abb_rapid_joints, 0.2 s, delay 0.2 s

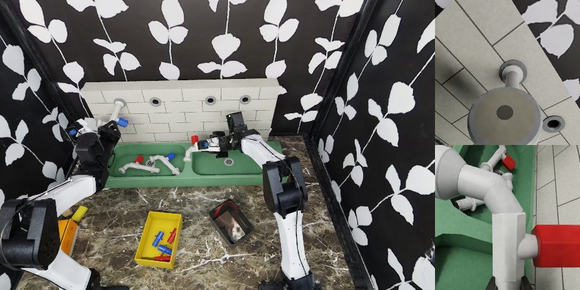R joints 19 126 103 -27 -42 -82, 496 -29 159, 27 78 -56, 80 14 58, 18. L joints -2 91 54 36 -4 -53, 498 302 287, 100 5 -3, 5 -59 81, 20. Camera -143 -71 889, 67 -1 -74, -1 -100 0
T_ROB_R: MoveAbsJ [19.0,125.8,103.3,-26.5,-41.9,-82.2], vmax, fine, tool0;
T_ROB_R: g_MoveTo 18.2;
T_ROB_L: MoveAbsJ [-2.1,91.4,53.6,36.3,-3.9,-53.4], vmax, fine, tool0;
T_ROB_L: g_MoveTo 20.5;

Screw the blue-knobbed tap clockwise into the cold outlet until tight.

T_ROB_R: g_MoveTo 0.0;
T_ROB_L: MoveAbsJ [-2.3,91.7,53.7,37.4,-3.9,7.0], vmax, fine, tool0;
T_ROB_L: g_MoveTo 0.0;
